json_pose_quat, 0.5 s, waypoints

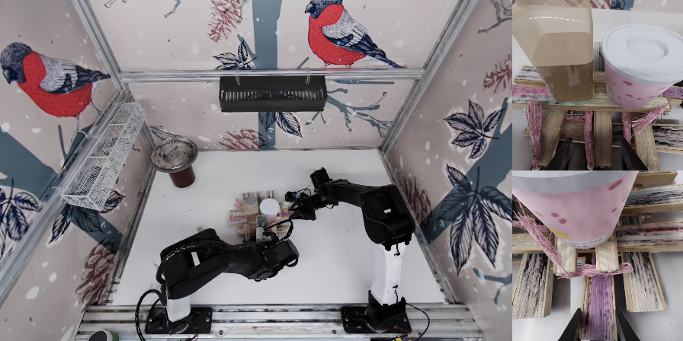R 369 -80 24, -2 70 -71, 100 0 -3, 31. L 276 45 52, 87 11 -48, 13 -99 1, 43. Camera -116 55 895, 63 1 -77, 0 -100 -1
{"right": {"position": [0.369, -0.080, 0.024], "rotation": [0.279, -0.658, -0.651, -0.258], "gripper": 0.031}, "left": {"position": [0.276, 0.045, 0.052], "rotation": [0.029, -0.860, -0.056, -0.507], "gripper": 0.043}}

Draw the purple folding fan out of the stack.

{"right": {"rotation": [0.279, -0.658, -0.650, -0.257], "gripper": 0.029}, "left": {"position": [0.276, 0.041, 0.048], "rotation": [0.011, -0.866, -0.054, -0.497], "gripper": 0.037}}
